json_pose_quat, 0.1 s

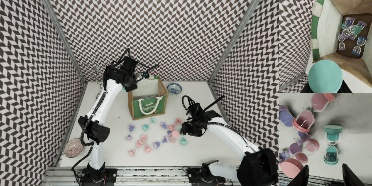R 210 -215 96, 8 20 -98, -6 -98 -20, 53. L 438 113 298, 57 -15 -81, -80 -32 -50, 35. Camera -112 62 883, 63 1 -77, 0 -100 -1
{"right": {"position": [0.210, -0.215, 0.096], "rotation": [0.102, -0.994, 0.033, -0.035], "gripper": 0.053}, "left": {"position": [0.438, 0.113, 0.298], "rotation": [0.117, -0.760, 0.572, -0.285], "gripper": 0.035}}

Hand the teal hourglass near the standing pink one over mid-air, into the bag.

{"right": {"position": [0.196, -0.224, 0.082], "rotation": [0.074, -0.996, 0.049, -0.002], "gripper": 0.052}, "left": {"position": [0.434, 0.122, 0.289], "rotation": [0.121, -0.764, 0.580, -0.255], "gripper": 0.018}}
